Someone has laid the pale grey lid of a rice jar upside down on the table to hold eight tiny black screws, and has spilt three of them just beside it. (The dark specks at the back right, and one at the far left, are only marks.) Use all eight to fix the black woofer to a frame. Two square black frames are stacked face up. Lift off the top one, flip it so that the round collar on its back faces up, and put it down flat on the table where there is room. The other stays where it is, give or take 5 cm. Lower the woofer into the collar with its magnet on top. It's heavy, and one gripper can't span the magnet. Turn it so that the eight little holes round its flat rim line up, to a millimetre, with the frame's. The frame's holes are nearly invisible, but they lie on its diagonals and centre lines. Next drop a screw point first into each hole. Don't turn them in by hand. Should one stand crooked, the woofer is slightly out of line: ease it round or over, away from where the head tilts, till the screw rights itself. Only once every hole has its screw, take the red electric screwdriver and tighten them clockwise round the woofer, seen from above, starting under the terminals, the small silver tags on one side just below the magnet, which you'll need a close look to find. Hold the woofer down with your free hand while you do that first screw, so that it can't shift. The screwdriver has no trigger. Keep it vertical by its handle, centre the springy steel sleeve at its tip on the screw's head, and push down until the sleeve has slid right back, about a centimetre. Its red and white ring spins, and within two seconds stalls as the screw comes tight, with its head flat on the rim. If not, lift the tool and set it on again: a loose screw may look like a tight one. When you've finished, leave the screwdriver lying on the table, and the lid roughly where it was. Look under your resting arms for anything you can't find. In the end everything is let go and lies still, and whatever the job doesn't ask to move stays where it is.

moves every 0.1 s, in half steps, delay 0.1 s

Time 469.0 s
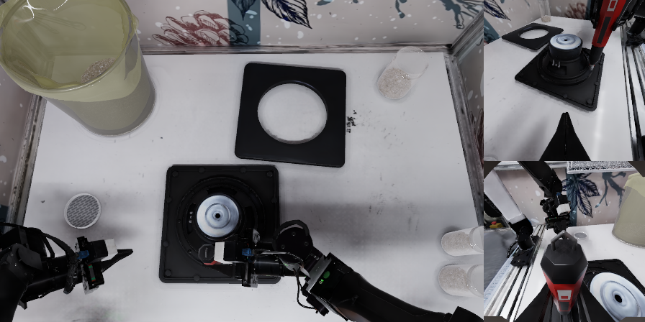C572 R478675259403523505506504600032 L439690264580551532538498407000

R523574484482502478490
R500500500500500500490
hold
hold
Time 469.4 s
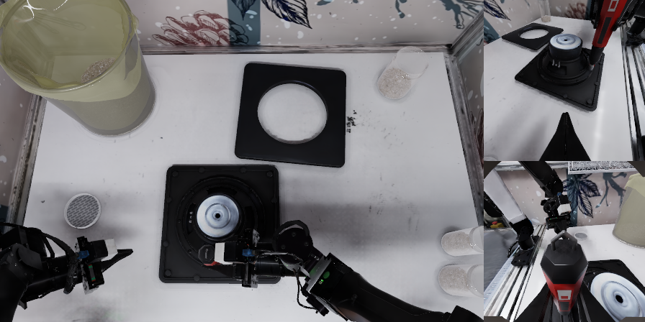C572 R478675259403522505506504600032 L439690264580551532538498407000

hold
R504518496495500494490
R509530495492500491490
R512538492491502487490
R513546491489502485490
R515552489488502484490
R516556488487502482490
R518562487484502480490
R520568487482502478490
R522574485481502477490
R522574485481502477490
R522574485481502477490
R520574484481502477490
R522574485481502477490
R520574484481502477490
R520570484481502477490
R520570484481502477490
